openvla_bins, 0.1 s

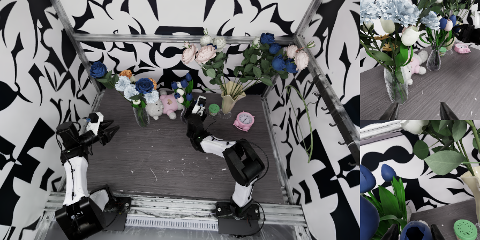R 86 -89 965, 16 -81 56, 96 25 9, 33. L -298 22 856, 70 -47 54, 71 58 -41, 42. Camera 997, 0 -57 -83

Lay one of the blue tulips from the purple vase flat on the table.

128 128 128 128 128 128 72 128 128 128 128 128 128 114
